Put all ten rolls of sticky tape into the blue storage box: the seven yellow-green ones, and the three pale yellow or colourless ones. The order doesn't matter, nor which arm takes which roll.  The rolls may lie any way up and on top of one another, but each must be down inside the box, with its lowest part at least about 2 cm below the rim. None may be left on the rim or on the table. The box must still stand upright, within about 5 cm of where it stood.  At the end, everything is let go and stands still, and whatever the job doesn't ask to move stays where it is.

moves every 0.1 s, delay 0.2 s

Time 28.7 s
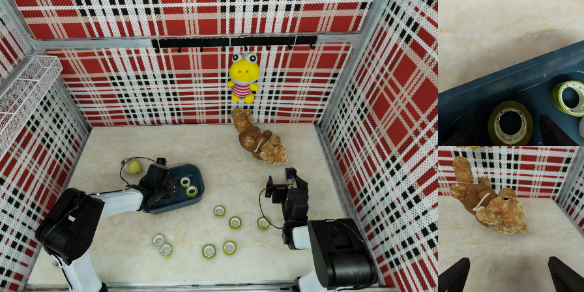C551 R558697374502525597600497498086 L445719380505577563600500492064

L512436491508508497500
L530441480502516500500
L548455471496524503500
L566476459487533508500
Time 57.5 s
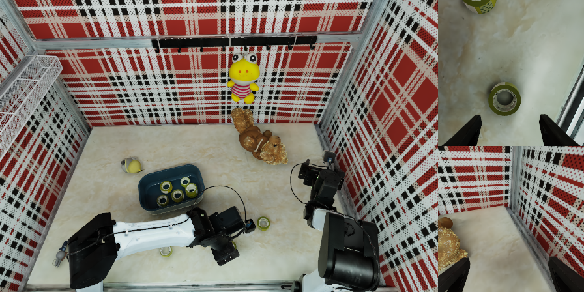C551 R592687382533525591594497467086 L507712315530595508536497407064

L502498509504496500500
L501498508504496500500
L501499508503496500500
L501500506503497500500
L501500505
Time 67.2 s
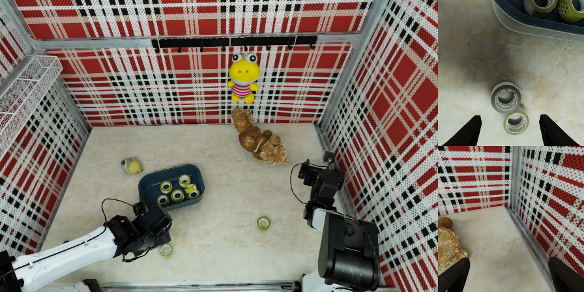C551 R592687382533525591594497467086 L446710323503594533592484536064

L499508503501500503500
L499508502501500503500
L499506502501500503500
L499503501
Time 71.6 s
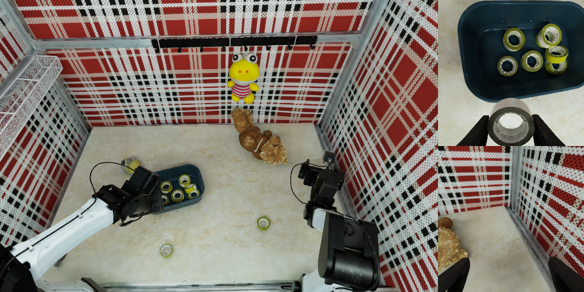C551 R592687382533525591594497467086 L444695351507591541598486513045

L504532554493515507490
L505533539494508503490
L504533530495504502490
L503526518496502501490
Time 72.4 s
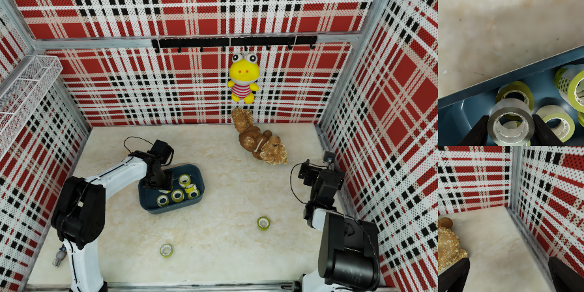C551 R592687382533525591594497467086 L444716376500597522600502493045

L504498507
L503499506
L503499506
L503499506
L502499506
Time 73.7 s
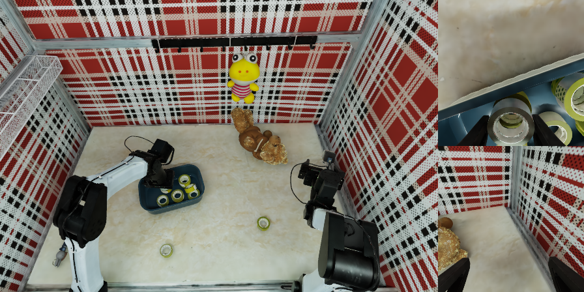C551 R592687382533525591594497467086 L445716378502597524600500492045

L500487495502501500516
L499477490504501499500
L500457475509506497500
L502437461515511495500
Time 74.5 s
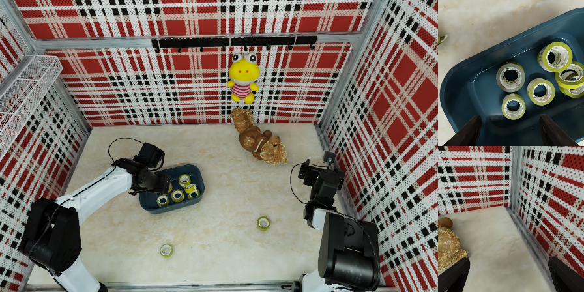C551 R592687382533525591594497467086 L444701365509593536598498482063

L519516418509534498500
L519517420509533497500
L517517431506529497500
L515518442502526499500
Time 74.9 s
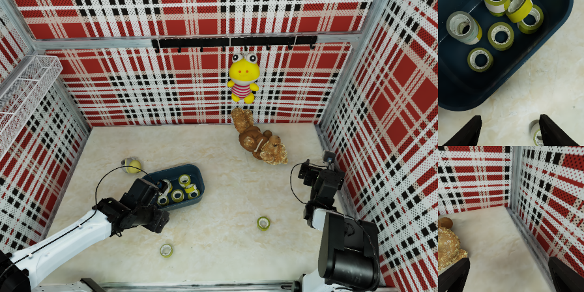C551 R592687382533525591594497467086 L448703336522590537586500449063

L510520462498517502500
L506522474496511504500
L503515487497505503500
L501509493498503502500
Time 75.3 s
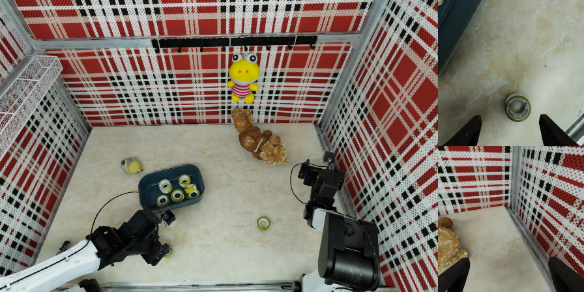C551 R592687382533525591594497467086 L452709318531590531570500429063

L500504496
L500502496
L500502497
L500502497
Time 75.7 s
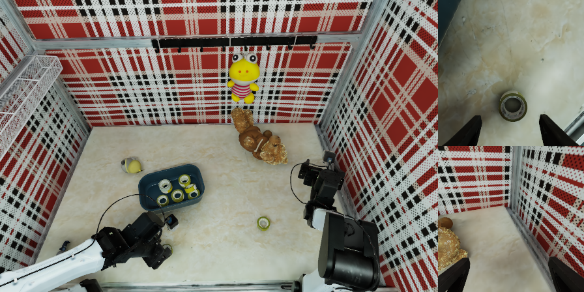C551 R592687382533525591594497467086 L453712317529592528569500427063

L500502496
L500501497
L501500498
hold
hold
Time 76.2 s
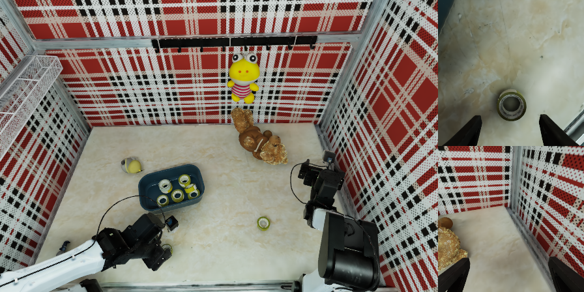C551 R592687382533525591594497467086 L453713316529592527568500426063

hold
hold
hold
L500509500497500503500
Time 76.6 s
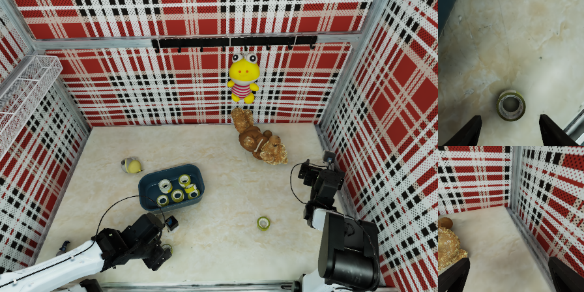C551 R592687382533525591594497467086 L453713316529592527568500426063

L501517501494500506500
L502524501492500509500
L503524502492500509500
L506515505495500506500
L507509508497500504500
L507503507
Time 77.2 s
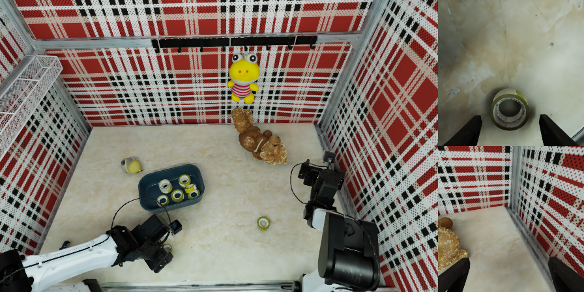C551 R592687382533525591594497467086 L452721314520596518567500426063

L505500506
L504497505
L504497505
L503497504
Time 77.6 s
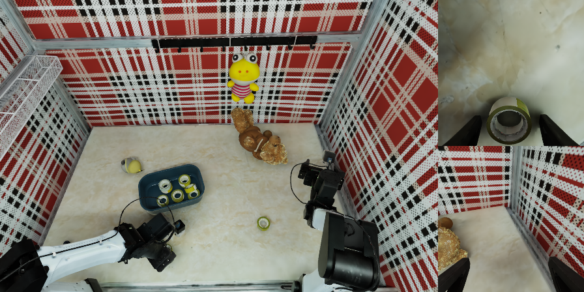C551 R592687382533525591594497467086 L453723315518597516567500426063

L503498504
L502499503
L500500501
hold
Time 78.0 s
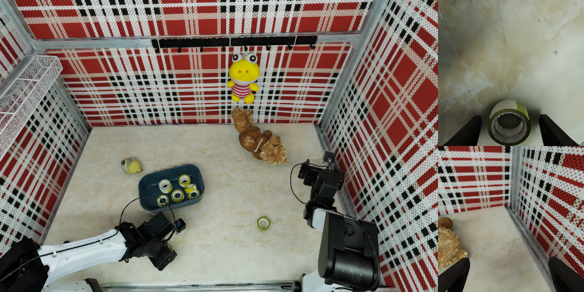C551 R592687382533525591594497467086 L454723316518597517567500426063

L498500499
hold
hold
hold
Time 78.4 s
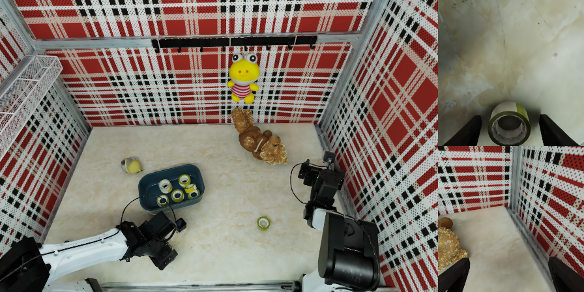C551 R592687382533525591594497467086 L454723316518597517567500426063

hold
hold
hold
L500500501500500500464
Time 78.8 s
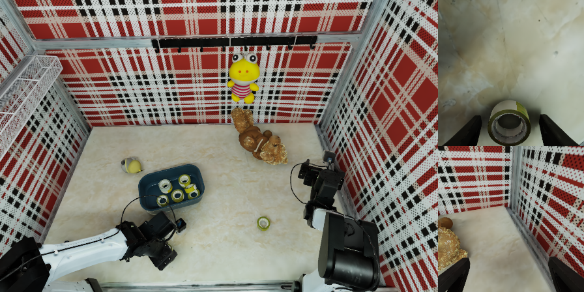C551 R592687382533525591594497467086 L454723316518597516567500426063

L500500501500500500464
L500499500500500500480
L500499500500500500487
L500487503504499495487
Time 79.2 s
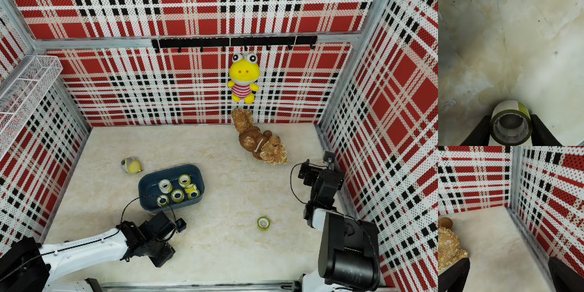C551 R592687382533525591594497467086 L454723316518597516567500426041

L500474505509498490487
L497454521512487485490
L492443533513477483490
L484445551505463488490
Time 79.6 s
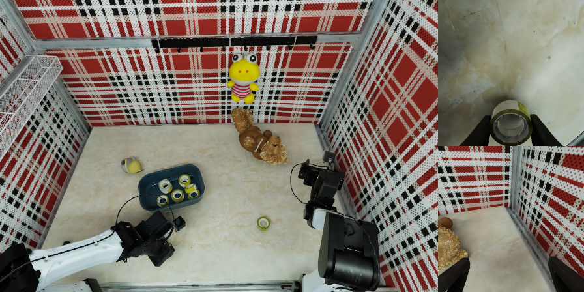C551 R592687382533525591594497467086 L455717318524595522568500426041

L484446564499454490490
L481453573494449492490
L477463573491447493490
L475488564487453497490
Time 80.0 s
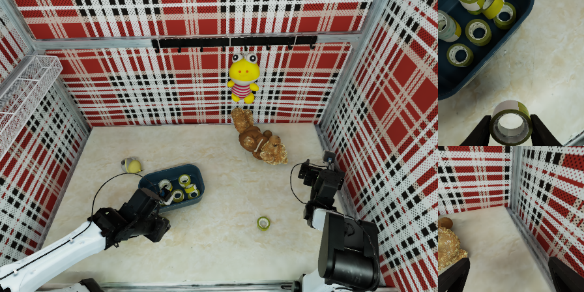C551 R592687382533525591594497467086 L453698335527588538588494453041

L476506557485458500490
L480537539481470505490
L483556524479478508490
L486560509481487509490
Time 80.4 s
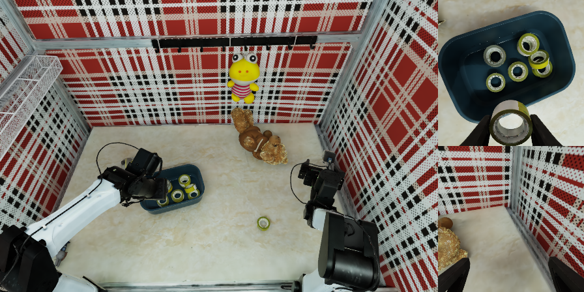C551 R592687382533525591594497467086 L448692359513592537599487496041

L488553503484491509490
L491537501490494507490
L492526503494495505490
L492514503497496503490
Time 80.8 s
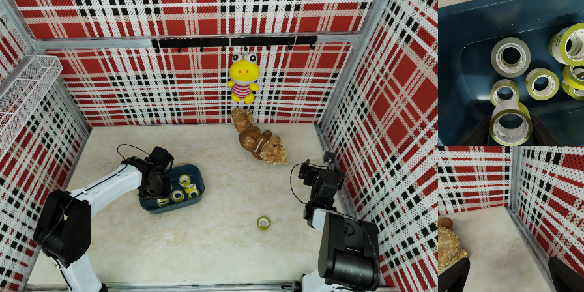C551 R592687382533525591594497467086 L446710362501598518600497509041

L493507503499496502490
L493503503500496502490
L493503503500496502490
L494503503500496502490
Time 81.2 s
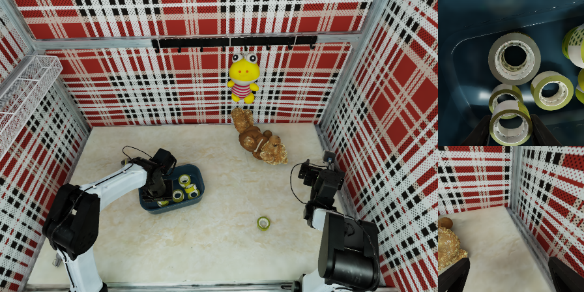C551 R592687382533525591594497467086 L445715362499599514599499510041

L493503503500497502490
L494503502500497502490
L495503501
L498502500
hold
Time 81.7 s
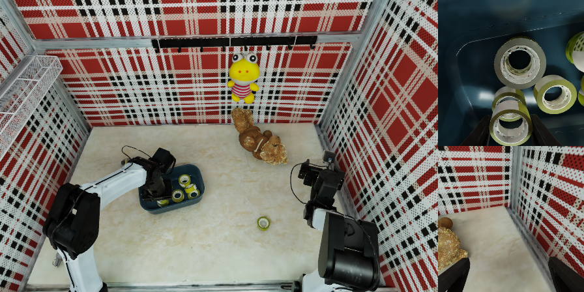C551 R592687382533525591594497467086 L444715363498599514599500513041

hold
hold
hold
L500500499500500500524
L500499499500500500524
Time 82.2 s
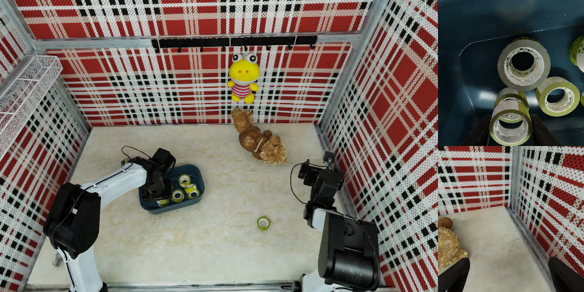C551 R592687382533525591594497467086 L444715363497599514599501514041

L501488497503501498518
L502477496506501497500
L508457491511506494500
L516438488517511492500
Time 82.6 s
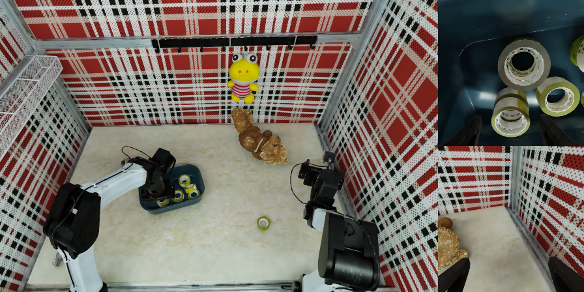C551 R592687382533525591594497467086 L444715363497599514599501514064

L536445485516520492500
L555463481512528495500
L572490478506537499500
L581502479503541501500
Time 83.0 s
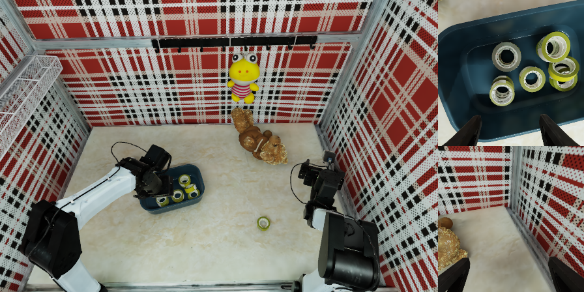C551 R592687382533525591594497467086 L449700360505596528600493504064

L587504483504543500500
L590503483505544499500
L590502482506543498500
L591501481507542497500
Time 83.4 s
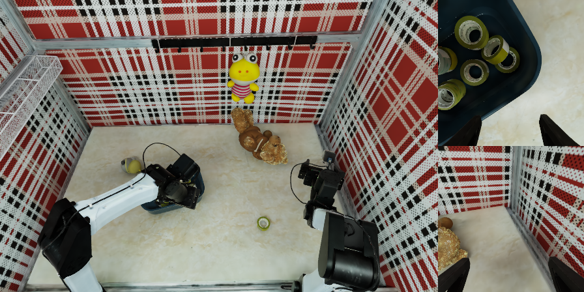C551 R592687382533525591594497467086 L473701353514596526594496465064

L591502481508540495500
L590504480508538494500
L589506480507533493500
L589507480507528492500
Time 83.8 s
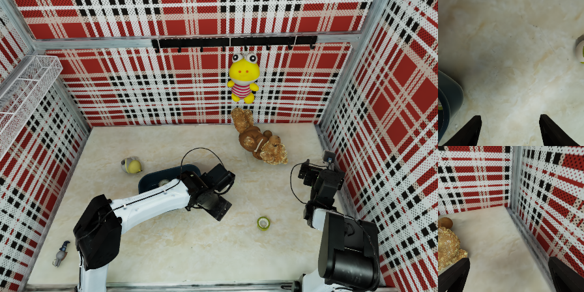C551 R592687382533525591594497467086 L501704347524594524572499431064

L580509481505522492500
L570510482504517493500
L551510486502512494500
L536511490501508496500
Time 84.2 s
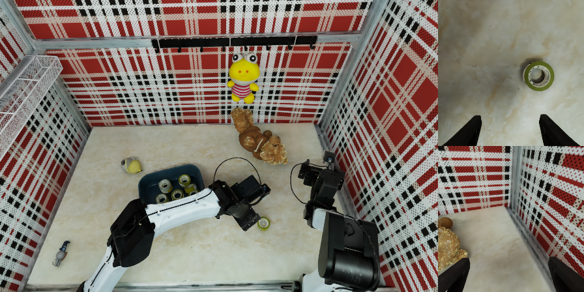C551 R592687382533525591594497467086 L526709342534592522553501415064

L520506493500506497500
L514500495500505497500
L510496496500504497500
L510495496500504496500
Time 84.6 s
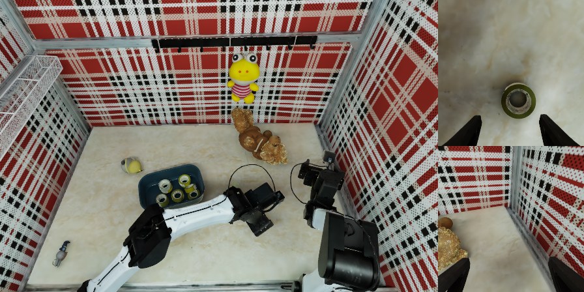C551 R592687382533525591594497467086 L535713340536591521548502412064

L509496495499504497500
L508497495499504497500
L508497496500503497500
L506498496500503498500
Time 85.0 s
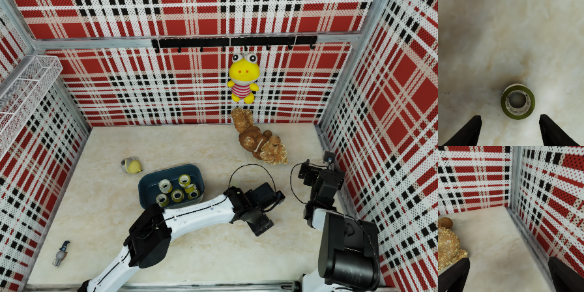C551 R592687382533525591594497467086 L536713340537591521547501412064

L505499497
L503499498
hold
hold
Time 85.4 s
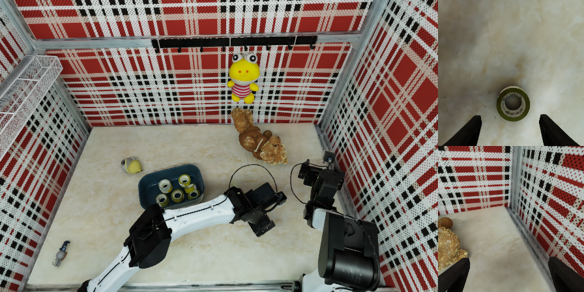C551 R592687382533525591594497467086 L538712339539590520545500411064

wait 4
L502509500499499501500
L503518500499500502500
L504524500499500503500
L503525499498500503500
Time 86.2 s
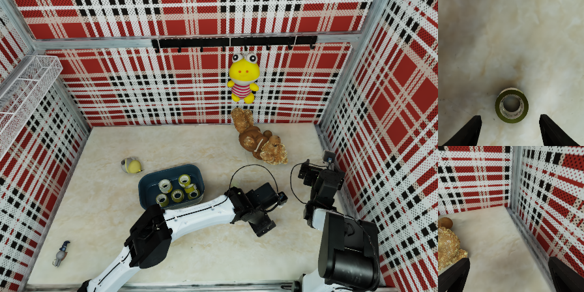C551 R592687382533525591594497467086 L539713339539590520544500410064

L503519499
L503513500499500501500
L503505500
L503501500
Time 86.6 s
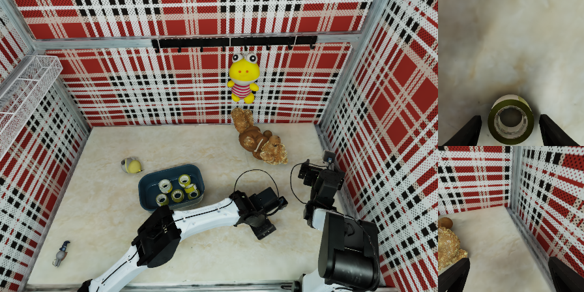C551 R592687382533525591594497467086 L539721339536592518544500410064

hold
hold
hold
hold
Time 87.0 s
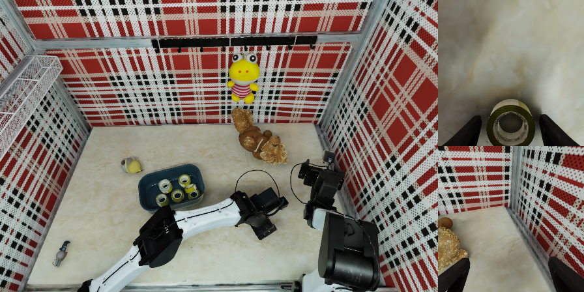C551 R592687382533525591594497467086 L540722340536591518544500410064

hold
L499501499500500501463
L499501499500499501463
L499501499500499501480
L498500500500499501482
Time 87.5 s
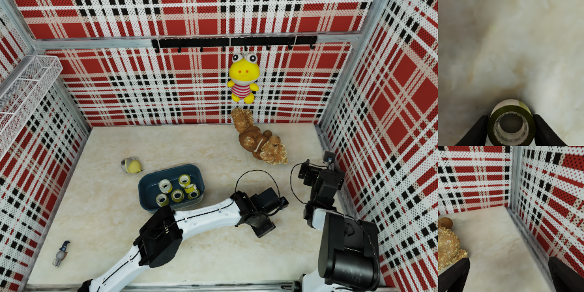C551 R592687382533525591594497467086 L540722339537591518544500410047

L494488502500499500482
L490476504501498498482
L470460510502500498490
L451444515503503498490
L433434525504506496490
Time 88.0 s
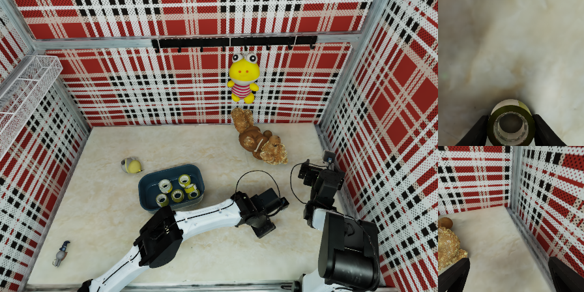C551 R592687382533525591594497467086 L539722339536592517544500410047

L426430535506508494490
L420439535507511493490
L421451531508514494490
L421461525509516494490
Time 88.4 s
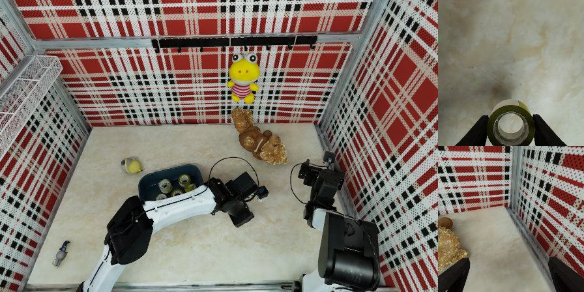C551 R592687382533525591594497467086 L518708345536592517541501409047

L423465524511516493490
L422467524513514493490
L422467525515512493490
L425481526512509494490
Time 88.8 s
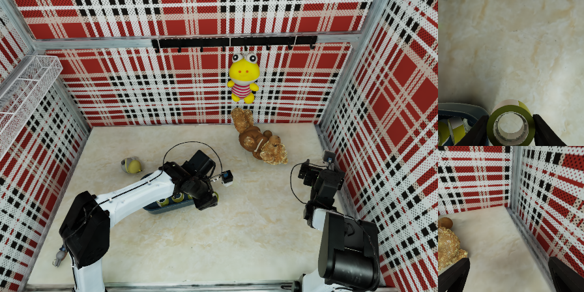C551 R592687382533525591594497467086 L490699355540590518534504406047

L427496526509506496490
L447522521501504499490
L465540514494503502490
L488547508490504502490
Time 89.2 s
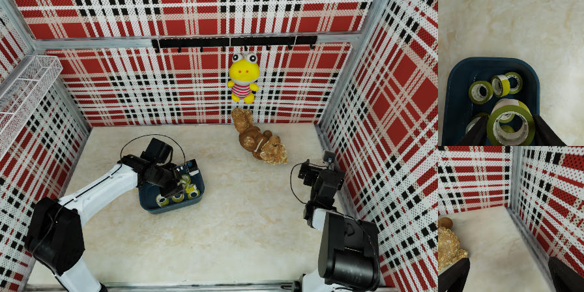C551 R592687382533525591594497467086 L463696366542587525534510406047

L500550502488505502490
L505533502493504500490
L507518503497503498490
L506504503500502497490
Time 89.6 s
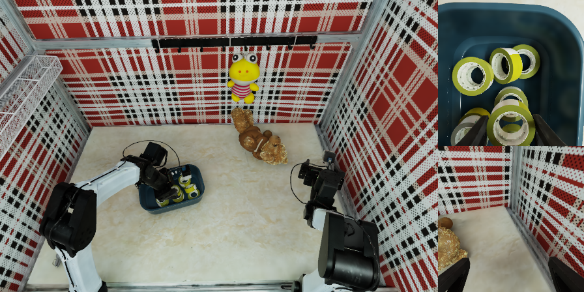C551 R592687382533525591594497467086 L457713368537592513532500405047

L505498504501502497490
L503496502501502497490
L502496501501502497490
L502496500500502497490
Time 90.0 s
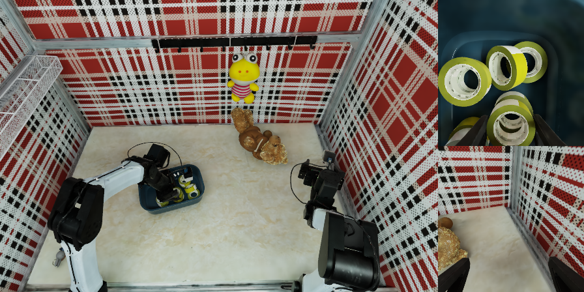C551 R592687382533525591594497467086 L458717369537592511532499405047

L503496499500501497490
L503496499
L502497499
L501498500
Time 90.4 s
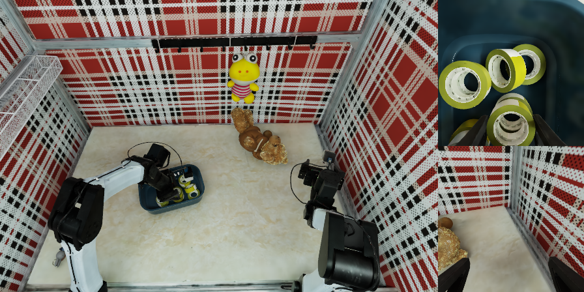C551 R592687382533525591594497467086 L458717369538592510530498405047

hold
hold
hold
hold
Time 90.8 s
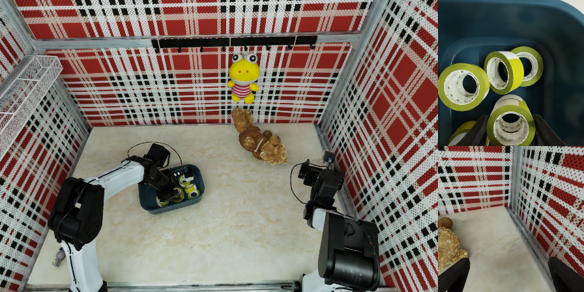C551 R592687382533525591594497467086 L459716369540591510530498405047

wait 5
L499498500501500500519
L499497500501500500519
L497488499503500500515
L494479498505499499500
L486461496509497497500
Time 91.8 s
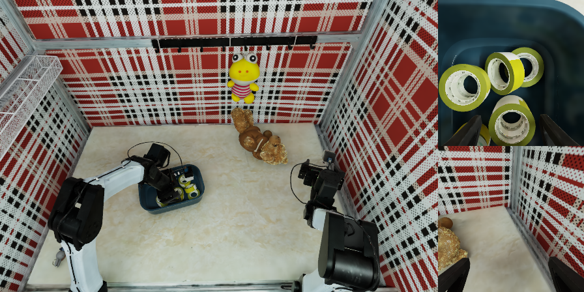C551 R592687382533525591594497467086 L459716369540591510530498405064

L478449493512495496500
L468451492512493497500
L464460491510491498500
L468478490505492499500
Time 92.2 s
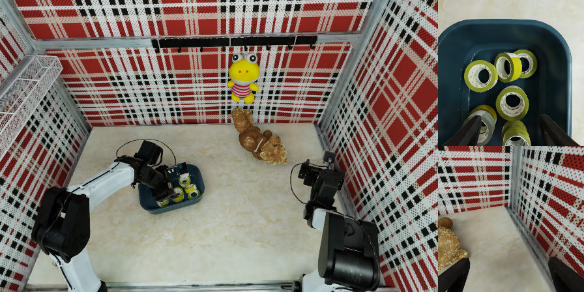C551 R592687382533525591594497467086 L455704368542588521533506406064

L473491490502494500500
L484500493500496501500
L491503494
L496503495
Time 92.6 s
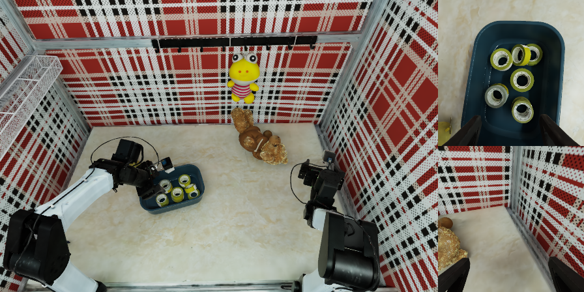C551 R592687382533525591594497467086 L446694366542585532540514410064

L496503496
L496503496
L496502497
L497501498
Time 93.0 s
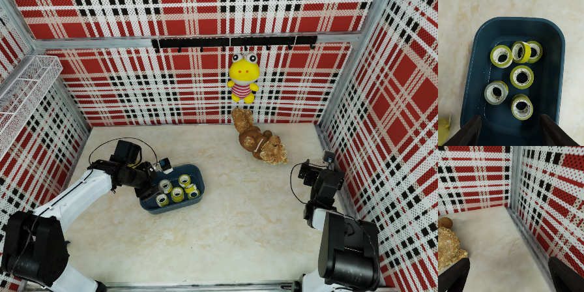C551 R592687382533525591594497467086 L446695366542585531541513410064

L497500499
L497501500
L497501500
L498501500
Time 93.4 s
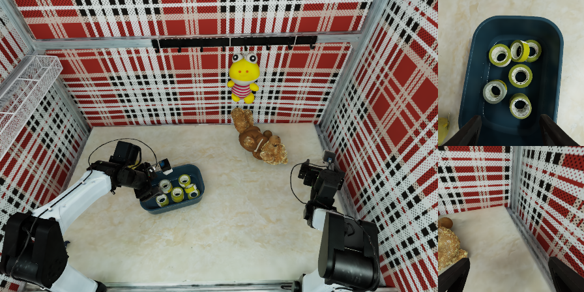C551 R592687382533525591594497467086 L445695365542585531541513410064

hold
hold
hold
hold
